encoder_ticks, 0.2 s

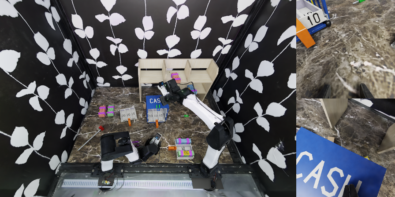R joints 33 105 101 -49 1 1, 409 -48 221, 52 31 -80, 52 -86 0, 2. L joints -73 106 23 50 -32 -14, 191 -18 14, 71 -53 -47, -62 -78 -6, 41. Camera -134 55 883, 64 0 -77, 1 -100 1
2429,3240,3199,1491,2059,2055,2,1213,3251,2314,2616,1687,1888,41

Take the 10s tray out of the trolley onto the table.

2429,3249,3205,1475,2059,2057,2,1196,3243,2390,2509,1504,1772,41
